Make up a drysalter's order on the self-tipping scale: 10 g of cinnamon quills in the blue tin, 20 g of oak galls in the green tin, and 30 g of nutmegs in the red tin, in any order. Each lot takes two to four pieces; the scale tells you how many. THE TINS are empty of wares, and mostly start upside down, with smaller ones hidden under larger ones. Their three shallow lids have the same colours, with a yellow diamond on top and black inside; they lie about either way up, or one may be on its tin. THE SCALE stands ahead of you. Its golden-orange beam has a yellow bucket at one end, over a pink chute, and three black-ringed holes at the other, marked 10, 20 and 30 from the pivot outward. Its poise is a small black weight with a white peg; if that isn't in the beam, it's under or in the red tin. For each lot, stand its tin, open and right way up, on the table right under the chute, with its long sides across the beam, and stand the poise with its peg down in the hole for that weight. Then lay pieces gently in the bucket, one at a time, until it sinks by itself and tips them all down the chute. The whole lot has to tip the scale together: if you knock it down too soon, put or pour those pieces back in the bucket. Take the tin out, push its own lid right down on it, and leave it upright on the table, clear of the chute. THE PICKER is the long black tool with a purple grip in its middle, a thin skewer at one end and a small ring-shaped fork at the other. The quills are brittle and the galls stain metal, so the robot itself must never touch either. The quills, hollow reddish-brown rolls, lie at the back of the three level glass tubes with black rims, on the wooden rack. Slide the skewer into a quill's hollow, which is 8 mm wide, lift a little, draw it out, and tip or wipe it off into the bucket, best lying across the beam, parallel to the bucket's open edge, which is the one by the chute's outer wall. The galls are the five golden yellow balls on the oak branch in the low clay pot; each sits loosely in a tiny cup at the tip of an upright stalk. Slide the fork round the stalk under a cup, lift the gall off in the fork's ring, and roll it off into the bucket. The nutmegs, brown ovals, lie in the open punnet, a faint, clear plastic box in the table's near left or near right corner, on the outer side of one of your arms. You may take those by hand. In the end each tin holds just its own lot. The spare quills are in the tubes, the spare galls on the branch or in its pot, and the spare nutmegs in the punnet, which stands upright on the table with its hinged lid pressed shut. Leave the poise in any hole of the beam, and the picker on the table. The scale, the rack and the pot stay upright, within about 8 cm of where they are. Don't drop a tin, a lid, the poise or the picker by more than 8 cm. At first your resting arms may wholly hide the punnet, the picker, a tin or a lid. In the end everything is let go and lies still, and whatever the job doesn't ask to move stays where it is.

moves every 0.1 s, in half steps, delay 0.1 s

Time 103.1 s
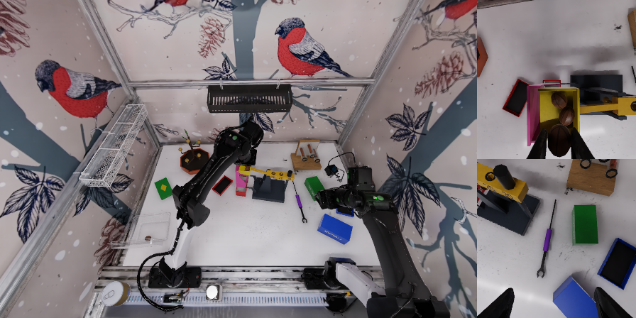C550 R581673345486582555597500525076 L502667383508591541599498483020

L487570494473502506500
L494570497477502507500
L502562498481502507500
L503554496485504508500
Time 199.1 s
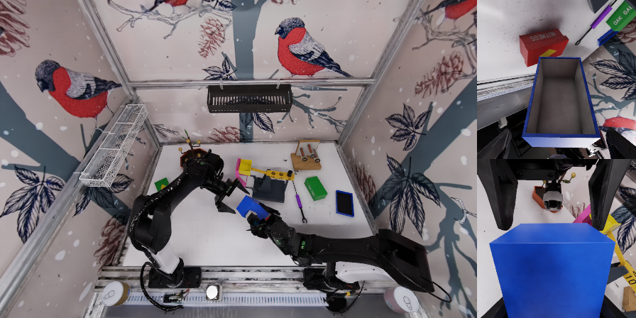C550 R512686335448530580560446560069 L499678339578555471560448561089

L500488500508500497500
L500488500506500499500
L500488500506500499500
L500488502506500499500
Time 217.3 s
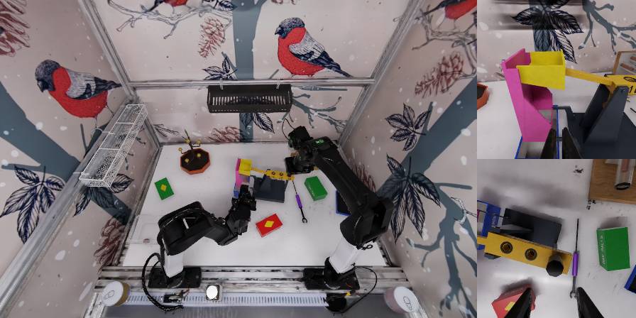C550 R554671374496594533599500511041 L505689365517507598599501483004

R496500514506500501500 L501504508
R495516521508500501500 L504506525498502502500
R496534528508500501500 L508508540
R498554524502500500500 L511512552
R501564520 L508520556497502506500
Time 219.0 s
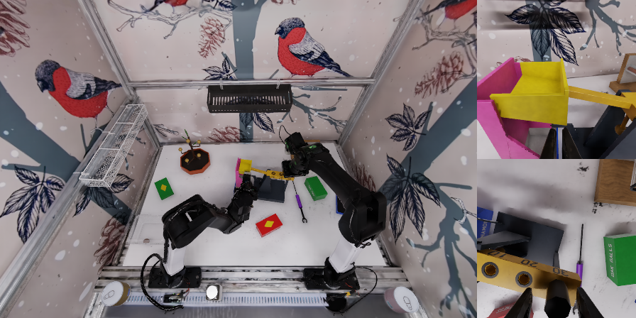C550 R553682377496594533599500512041 L507688377517508598599501483004

L497490504
L500492502
L500496500
hold
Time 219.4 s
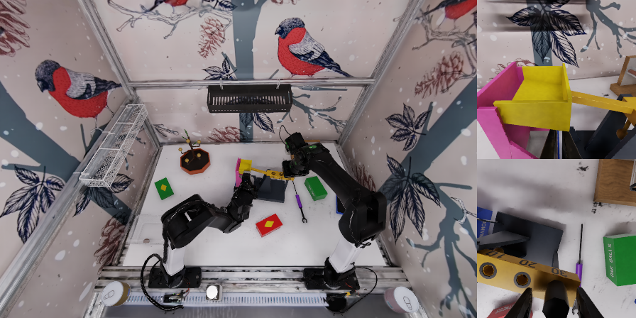C550 R553682377496594533599500512041 L507687377517508598599501483004

hold
hold
R500498500500500500471
R500498500500500500471
R500498500500500500484
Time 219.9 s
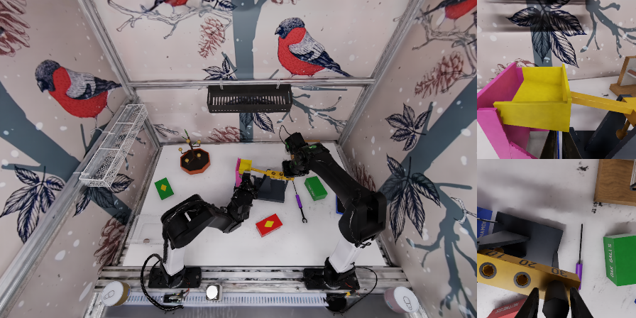C550 R553682377497594534599499511020 L507687377517508598599501483004

R498498500500500500492
R498498500500500500492
R498498500500500500492
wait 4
R501498496
R503498492496500499490
R504484488
R504472486494500499490
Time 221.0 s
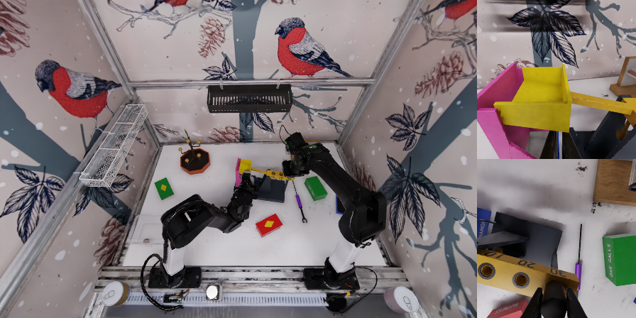C550 R553681377497594533599499511020 L507687377517507598599501483004

R503464492
R503464494498500500490
R500480498
R500490498500500500490
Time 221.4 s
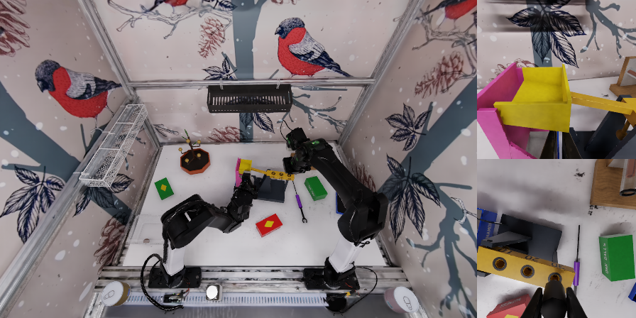C550 R553675377496594534599500511020 L507687377517507598599501483004

hold
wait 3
R499500496498502498490 L501498496
R499502494494502497490 L501498492500498498500
R485502492490504497490 L494498471
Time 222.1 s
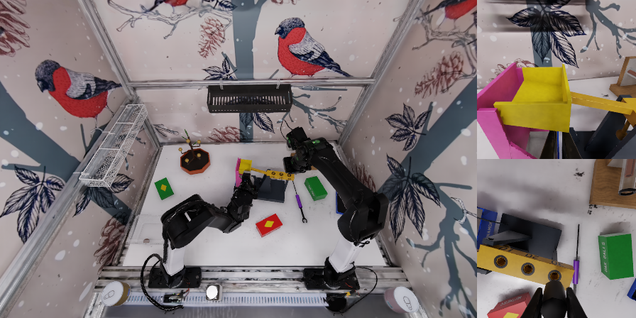C550 R553675377497594533599500511020 L507687377517507598599501483004

R469504493487506494490 L489498452501496496500
R453506493485504492490 L485504437
R447508492483504491490 L490508432500498498500
R448508494483504489490 L491512448498498502500
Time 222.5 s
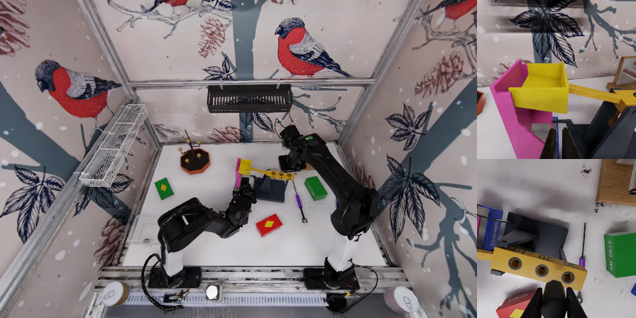C550 R546675378498596528599499512020 L506686369518506598598500482004

R452506499485504490490 L493512467
R455508504489504490490 L494506485
R459514506493502493490 L495508491
R478518501495502493490 L495510493
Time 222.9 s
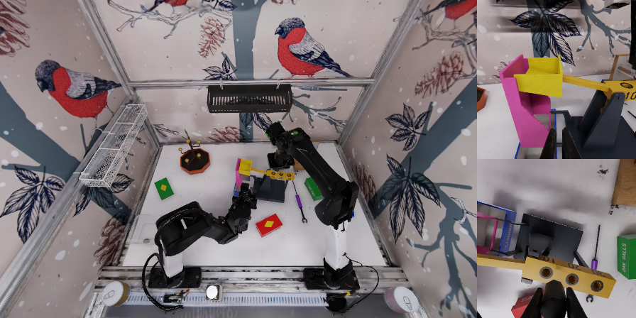C550 R536675381499597524599498512020 L506687366518506598598500482004

R494520497497502493490 L495510493
R503514494 L497510493
R505512497 L497510493
R504506499 L497508493
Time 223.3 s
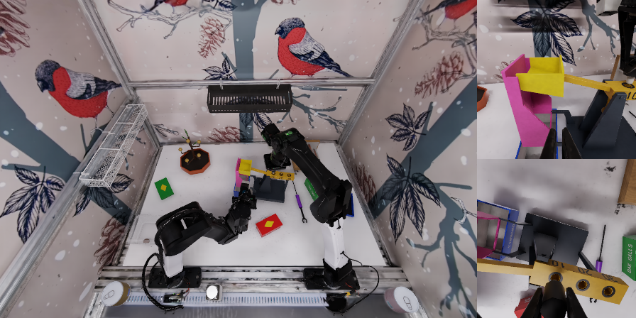C550 R535677381500598522599497513020 L506687365517506598599500483004

R502504498 L497508495
R502504498 L498506498
R502504498 L500504500
hold
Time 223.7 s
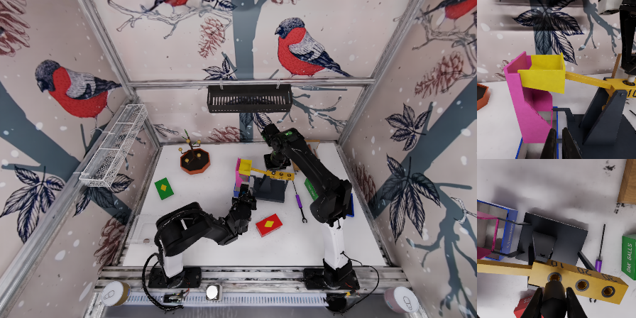C550 R536678380501598522599496512020 L505687365516507598599500484004

hold
hold
hold
hold
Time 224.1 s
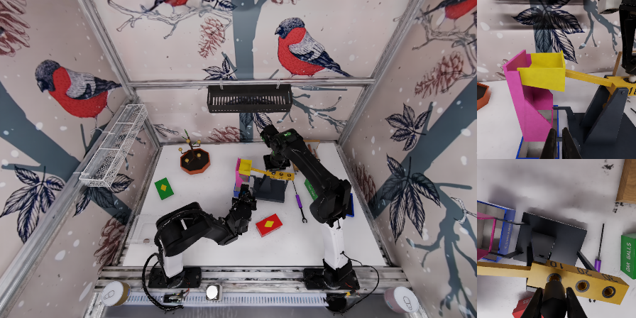C550 R535678380502597522599495512020 L505688365516508598599501484004

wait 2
R500498502502500502490
R497498504
R497502504504500503490
R497502504
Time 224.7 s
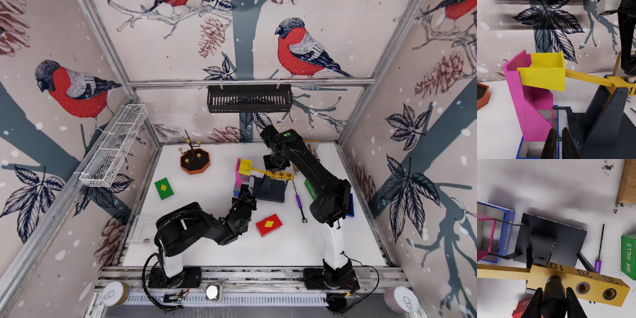C550 R535679381502597523599495512020 L505688365516508598599501484004

R499506504
R499502504
R500502502
R500500500502500502490
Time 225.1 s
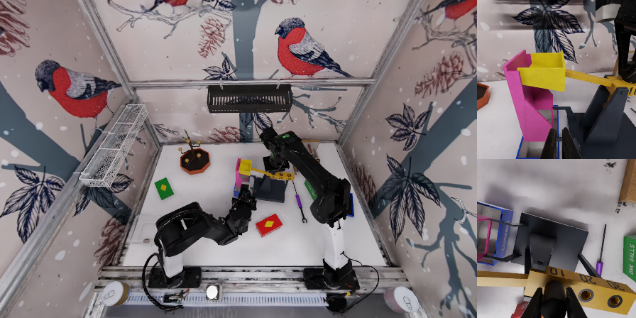C550 R535682381502597523599495512020 L505688365516508598599501484004

hold
hold
hold
hold
R500500500500500502520
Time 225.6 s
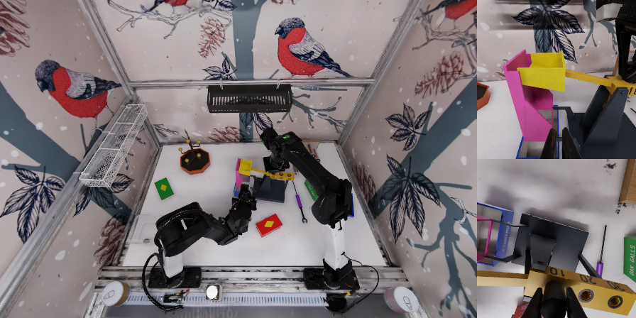C550 R535682381502597523599495511020 L505688365516508598599501484004

R500500500500500502520
R500500500500500502515
hold
hold
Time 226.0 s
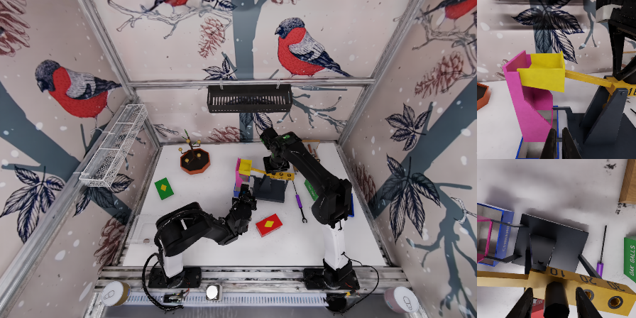C550 R535682381502597523599495512039 L505688365516508598599501484004

hold
R502500498
R503498496498500500500
R505488491
R508474485498500498500
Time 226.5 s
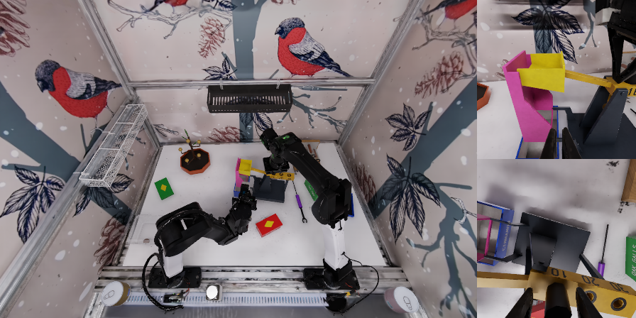C550 R535682381502597522599496512039 L505688365516508598599501484004

R506444489506500499500
R503416496514500502500
R512410504528500504500
R521420505536500505500
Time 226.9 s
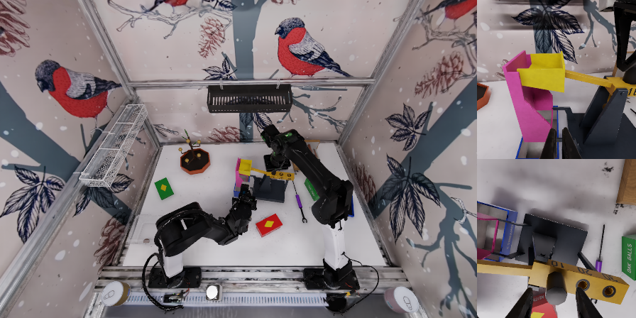C550 R535674381499596527599498511039 L505688365516508598599501484004

R551450495534496505500
R568470502535492507500
R596488510535490507500
R609496518539488510500
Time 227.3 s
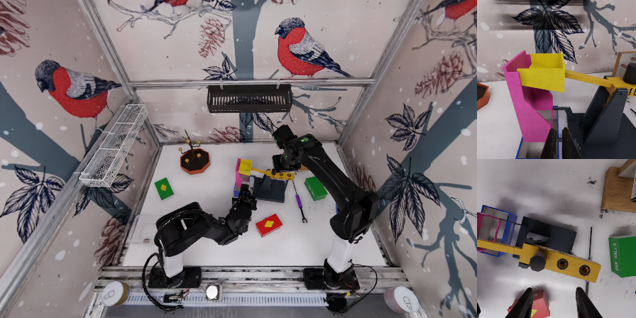C550 R547670375496592539599499512039 L505688365516508598599501484004

R606498524547488511500
R597500526553488510500
R575506529559492509500
R558510533564494505500
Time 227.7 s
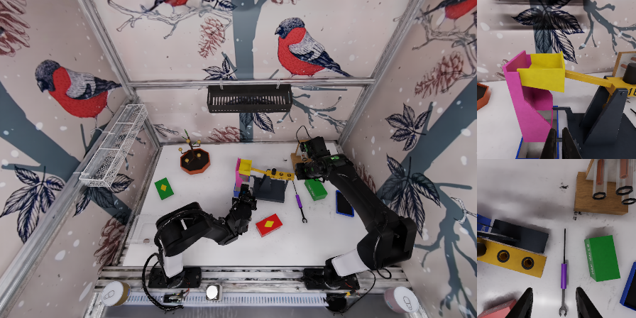C550 R568675372493584554599502510039 L505688365516508598599501484004

R536520530564498503500
R522522529564502503500
R508522527564504503500
R502520525562506503500
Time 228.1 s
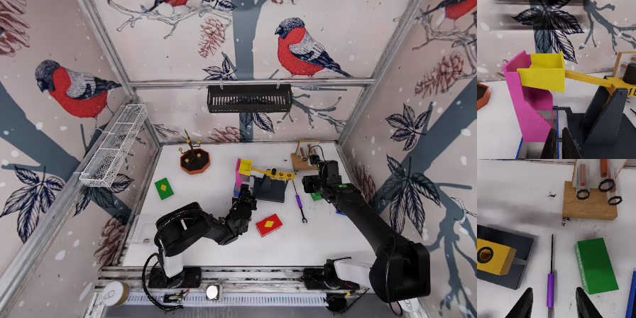C550 R573688369492571570600501509039 L505688365516508598599501484004

R497514522560506505500
R493510519558508506500
R484514514551506508500
R480520509546506507500
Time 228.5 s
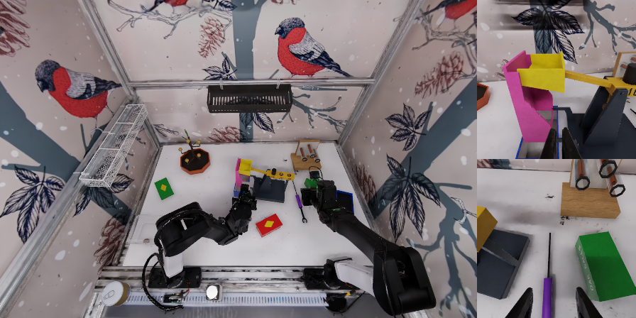C550 R573700365493557582600501508039 L505688365516507598599500484004

R483526508530504504500
R485530506518502501500
R490510511512502500500
R495504507506502499500
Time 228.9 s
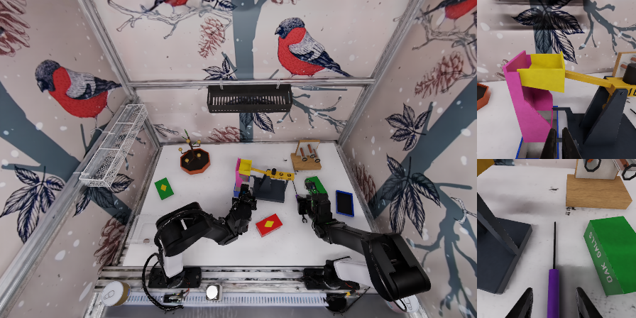C550 R570710363493554584600500509039 L505688365516507598599500484004

R499494510506502501500
R499494508
R499494508
R499496508
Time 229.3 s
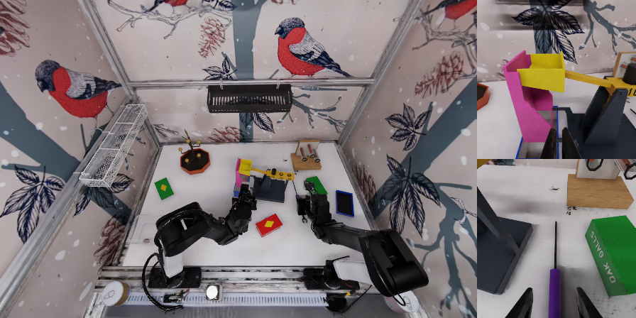C550 R570709363493553584600500509039 L505688365516507598599500484004

R499496508
R499496508
R499498506
R499498504
hold
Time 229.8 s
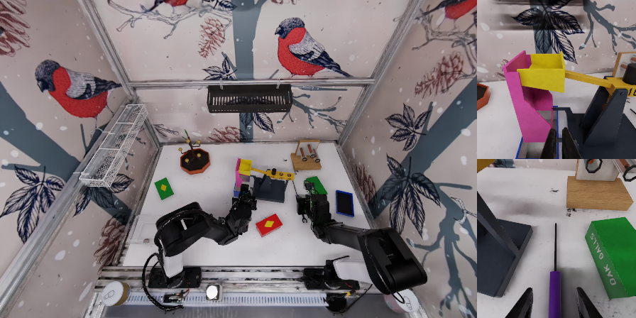C550 R570709364493552585600500508039 L505688365516507598599500484004

hold
hold
hold
hold
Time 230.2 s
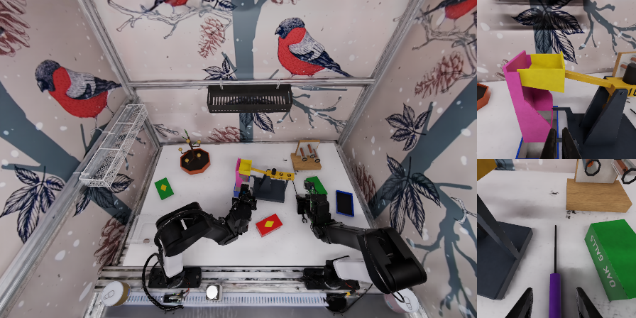C550 R570709364493551586600500508039 L505688365516507598599500484004

R499490508506500501500
R496478516512500502500
R495492523518500505500
R495508532519500505500
R498542524512502502500
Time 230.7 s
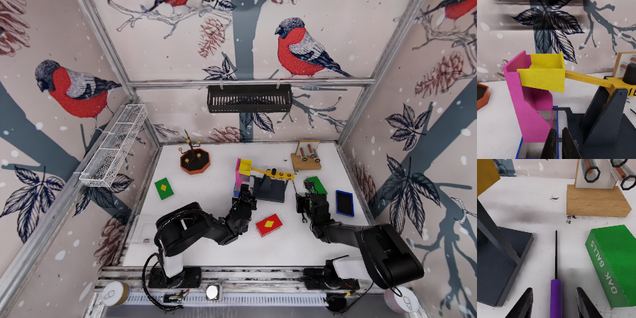C550 R569711366493548587600501508039 L505688365516507598599500484004

R501550520508502501500
R502542512502502500500
R503536507498500500500
R505512507
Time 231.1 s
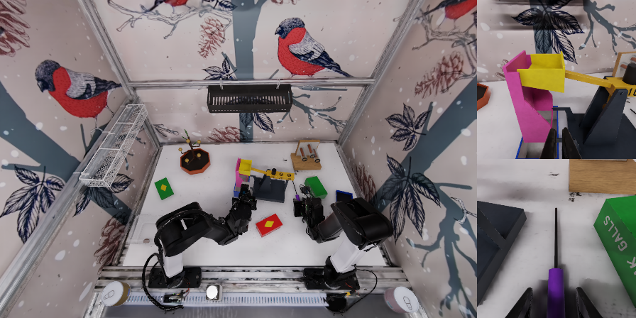C550 R570723366494553585600500507039 L505688365516507598599500484004

R503502507
R503500505
hold
hold
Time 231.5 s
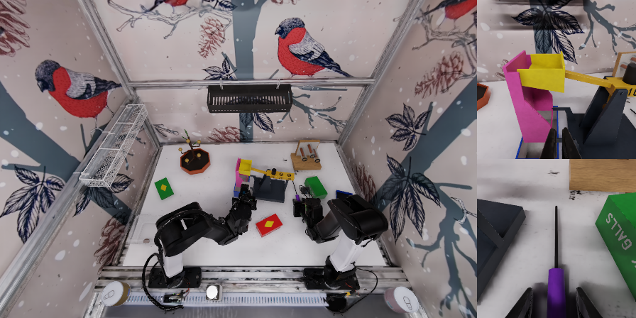C550 R569723367494552585600500507039 L505688365516507598599500484004

R502500502500500500468
R502500502500500500468
R502500502500500500484
R502500502500500500494
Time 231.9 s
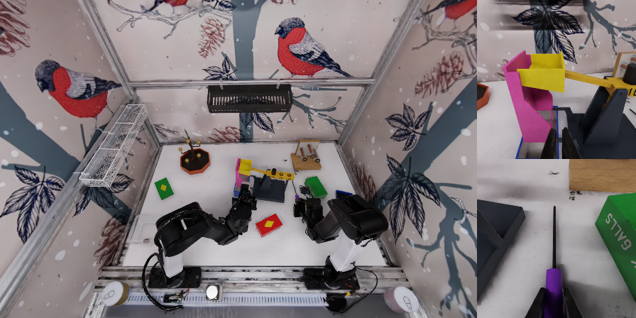C550 R570723367494552585600500507015 L505688365516507598599500484004

R500500502500500500494
R500500502500500500494
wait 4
R501512492492500497490
R503522482486500496490
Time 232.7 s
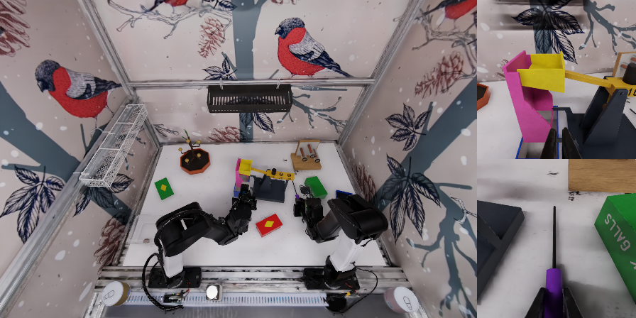C550 R570723367494552585600500507015 L505688365516507598599500484004

R503508476481498495490
R502492470477496495490
R517456480484496496490
R533428497496498499490
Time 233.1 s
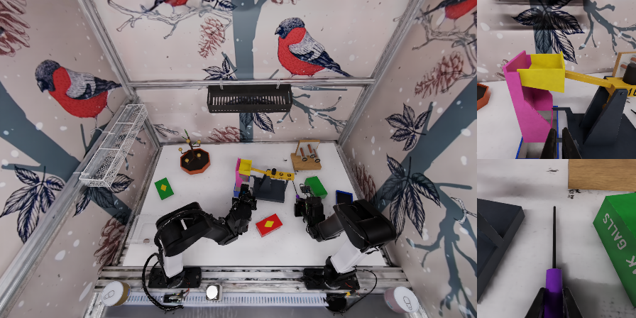C550 R570718366493555583600500508015 L505688365516507598599500484004

R557422512504504499490
R566426520508506499490
R551452528504504499490
R531466537502502500490
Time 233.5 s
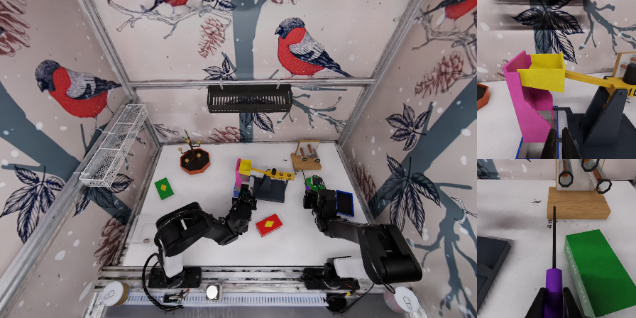C550 R582705371500548587600500500015 L505688365516507598599500484004

R508480531
R499492520500498500490
R497500506
hold
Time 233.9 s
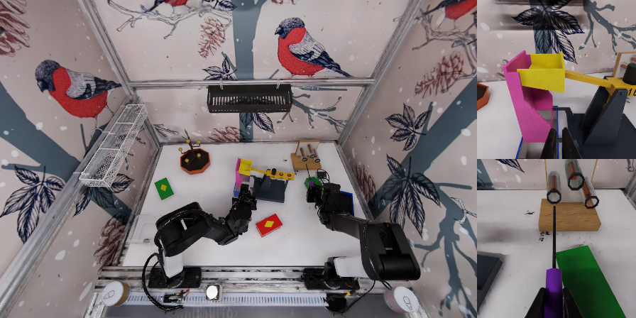C550 R583703375500548588600501500015 L505688365516507598599500484004

R498496502
R498496502
R498496502
R498496502
R500496502
R500496502
R500496502
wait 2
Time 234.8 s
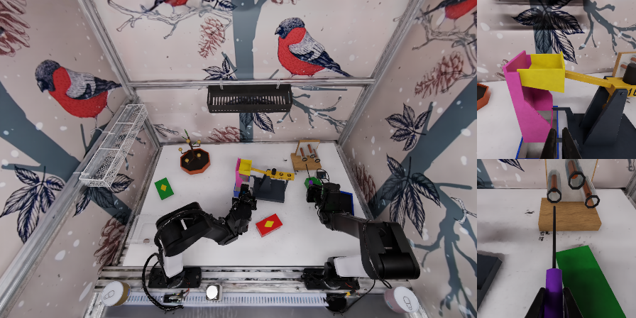C550 R583702375500548588600500500015 L505688365516507598599500484004

hold
R500498502
R499498504
R499498510
R500498516
R499502520
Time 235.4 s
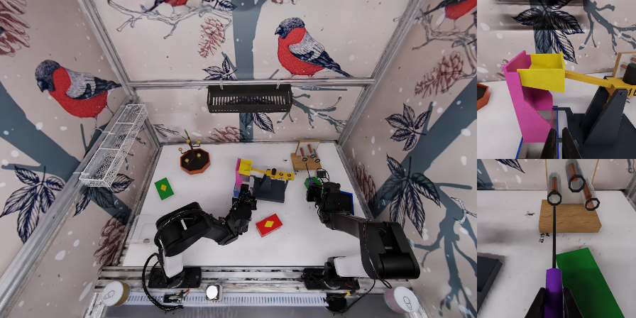C550 R583702376500547588600500500015 L505688365516507598599500484004

R499504520
R499506518
R501504520
R501504522
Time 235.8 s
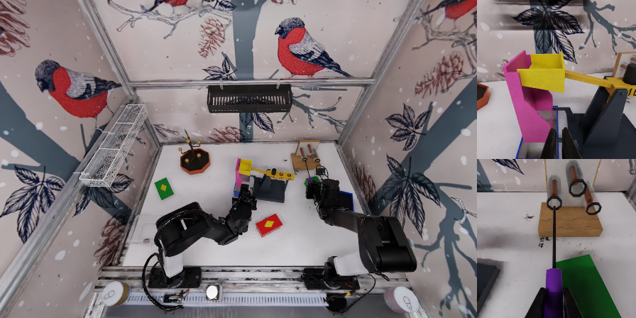C550 R583702380500548588600500500015 L505688365516507598599500484004

R501502522
R501504522
R501504522
R498506524498500500490
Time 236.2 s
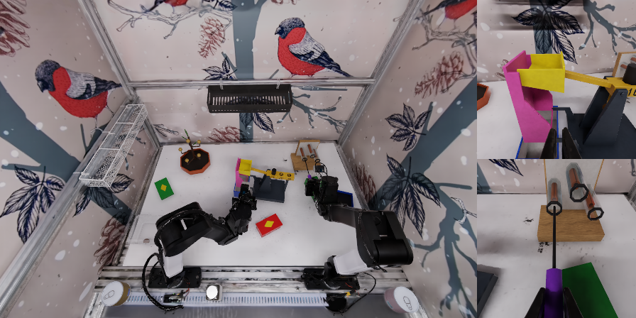C550 R583702383500548588600500500015 L505688365516507598599500484004

R498504524
R500504524
R501508522
R500512514
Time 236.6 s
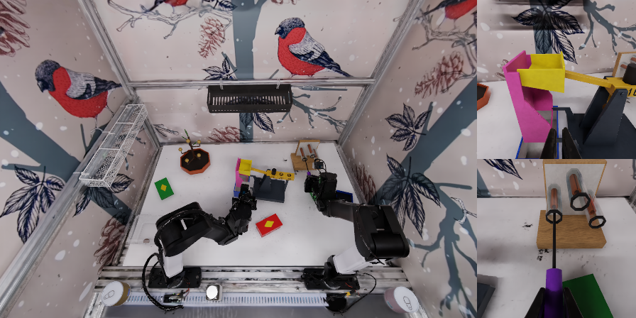C550 R583701388500547588600500500015 L505688365516507598599500484004

R501512508
R500510502
R502508500
R500508500
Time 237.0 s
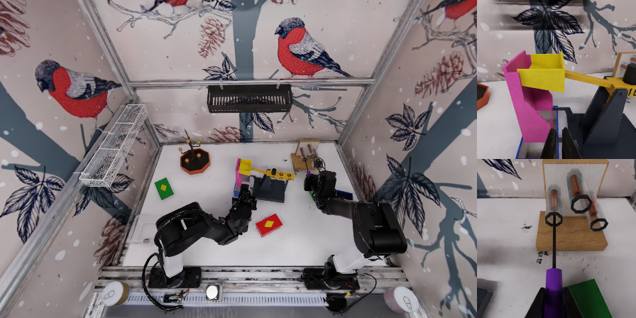C550 R583701389500548588600500500015 L505688365516507598599500484004

R500510500
R500508500
R500506500
hold
hold
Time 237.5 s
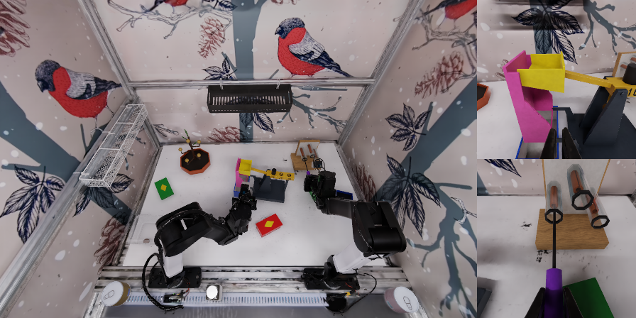C550 R583703389500549587600500500015 L505688365516507598599500484004

hold
R500500502
R500498502
R501498506
R501498510
R500500512
R501500510
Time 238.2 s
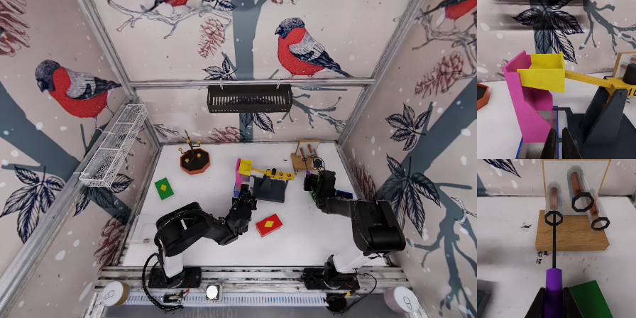C550 R583702390500549587600500500015 L505688365516507598599500484004

R501500506
hold
hold
hold
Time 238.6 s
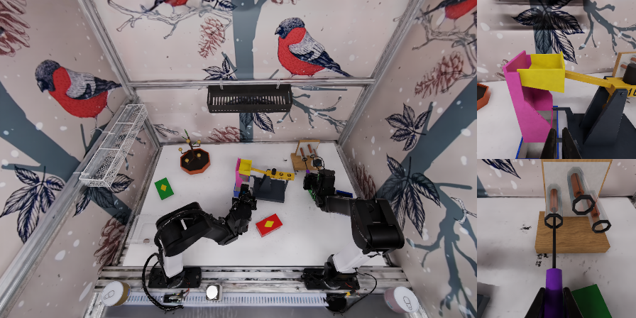C550 R583702391500549587600500500015 L505688365516507598599500484004

hold
R500500502
R499500504
R500500514
R499502522
R500502526
R500504526500498500490
